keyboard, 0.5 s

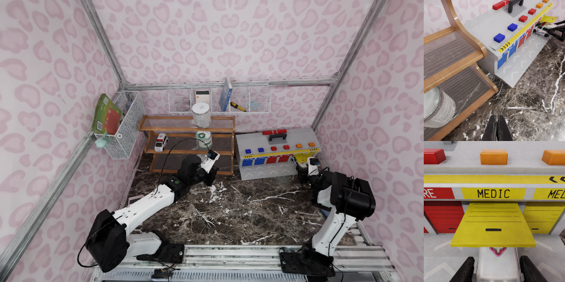R 456 835 540, -8 27 96, 100 -2 9, 43. L -15 692 451, 64 49 60, 69 -1 -72, 0. Camera 898, -4 74 67, 100 5 0

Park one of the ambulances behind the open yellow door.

R> a6 f7 w29 q1 z17
